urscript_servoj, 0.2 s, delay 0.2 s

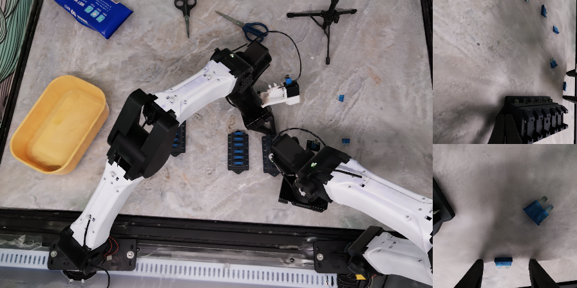R joints 44 79 38 -51 -1 58, 134 -173 16, -2 -2 -100, -25 -97 2, 48. L joints -41 145 118 -58 44 28, 299 -115 19, -40 -57 -72, -82 -12 56, 0. Camera -2 -5 845, 31 3 -95, 1 -100 -3
servoj([0.7630, 1.3854, 0.6610, -0.8833, -0.0087, 1.0171]) # right
rq_move(119) # right
servoj([-0.7185, 2.5282, 2.0578, -1.0099, 0.7683, 0.4972]) # left
rq_move(255) # left

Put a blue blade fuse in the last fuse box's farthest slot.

servoj([0.7671, 1.3485, 0.7060, -0.9475, -0.0116, 0.8476]) # right
rq_move(117) # right
servoj([-0.7149, 2.5518, 2.0294, -1.0048, 0.7168, 0.4953]) # left
